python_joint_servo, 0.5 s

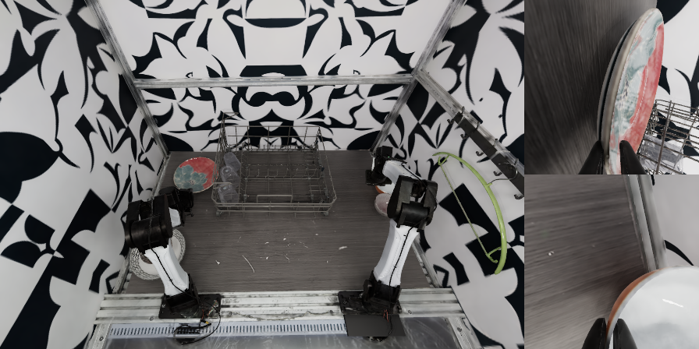R joints -15 128 98 -37 13 -7, 490 -485 47, 31 -33 -89, -25 -93 26, 5. L joints 19 112 42 42 19 -80, 455 385 41, 87 -9 -48, 48 -3 88, 12. Camera -129 63 888, 63 -1 -78, -2 -100 0
right.servo_j([-0.261, 2.232, 1.716, -0.646, 0.234, -0.124])
right.gripper.move(0.005)
left.servo_j([0.327, 1.949, 0.727, 0.730, 0.335, -1.403])
left.gripper.move(0.012)

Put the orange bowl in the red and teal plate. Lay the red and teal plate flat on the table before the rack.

right.servo_j([-0.261, 2.234, 1.877, -0.808, 0.233, -0.125])
right.gripper.move(0.000)
left.servo_j([0.323, 1.950, 0.727, 0.731, 0.328, -1.396])
left.gripper.move(0.000)
